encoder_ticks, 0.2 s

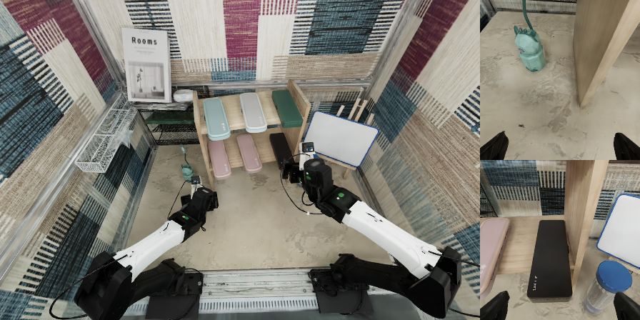R joints 38 63 55 -11 31 10, 343 -162 310, 95 7 -30, 7 -100 1, 92. L joints -31 63 31 -8 -33 -23, 307 222 141, 82 12 -56, 13 -99 -2, 92. Camera -129 48 897, 64 0 -77, -2 -100 -2
2481,2764,2671,1921,2403,2159,92,1695,2762,2396,1959,1677,1783,92

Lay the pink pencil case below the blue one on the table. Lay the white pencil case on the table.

2539,2818,2794,1816,2462,2202,92,1646,2755,2461,1861,1626,1724,92
